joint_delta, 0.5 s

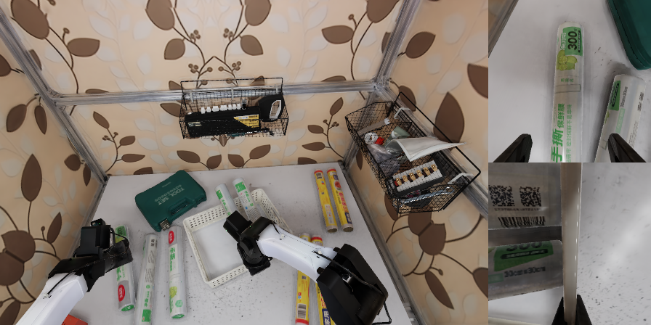R joints 40 102 73 -53 4 108, 273 -85 67, 13 3 -99, -92 -38 -14, 5. L joints -1 70 45 -33 -11 -17, 308 344 118, 53 20 -83, 36 -93 0, 69. Camera -55 -57 869, 70 -3 -72, -7 -100 -2

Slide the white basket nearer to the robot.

R507498502487496527495 L500500500500500500501
